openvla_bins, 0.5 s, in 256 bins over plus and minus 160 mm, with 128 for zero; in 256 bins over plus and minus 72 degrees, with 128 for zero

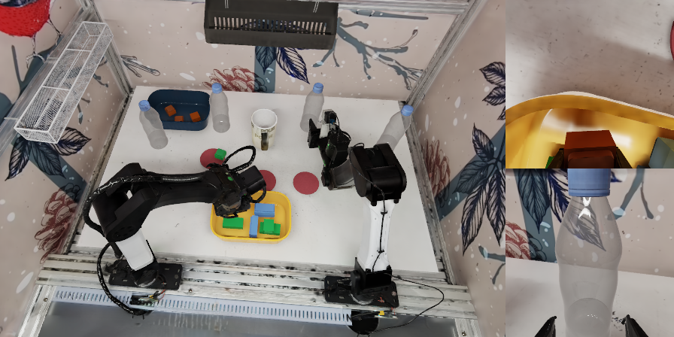R 229 -163 1085, -14 -81 57, 99 -12 8, 48. L -62 118 982, -1 26 96, 97 -22 7, 31. Camera 946, 1 -53 -85

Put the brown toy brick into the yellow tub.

128 128 128 128 128 128 138 126 135 138 127 127 128 0
